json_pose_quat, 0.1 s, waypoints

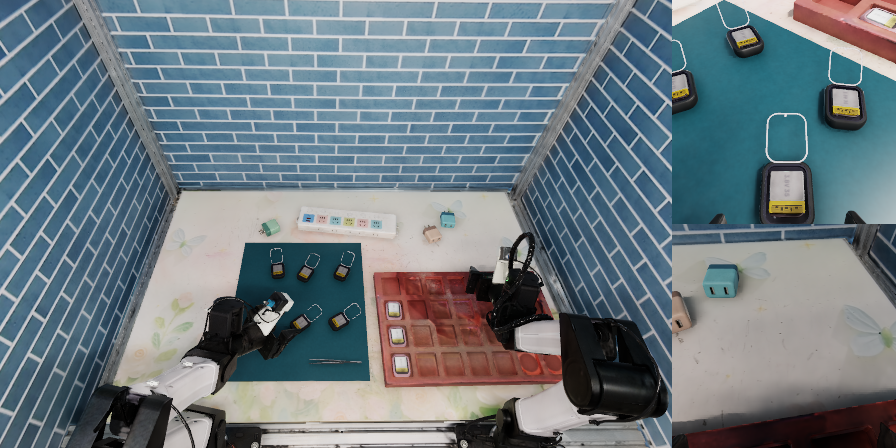R 377 -363 78, 89 -15 -43, -15 -99 4, 93. L 248 163 61, 54 -67 -52, -77 -63 1, 59. Camera -121 65 881, 64 -2 -77, -1 -100 2
{"right": {"position": [0.377, -0.363, 0.078], "rotation": [0.059, 0.844, -0.051, 0.531], "gripper": 0.093}, "left": {"position": [0.248, 0.163, 0.061], "rotation": [0.215, 0.789, -0.370, 0.441], "gripper": 0.059}}

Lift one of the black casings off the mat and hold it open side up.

{"left": {"position": [0.256, 0.153, 0.028], "rotation": [0.209, 0.788, -0.362, 0.451], "gripper": 0.058}}
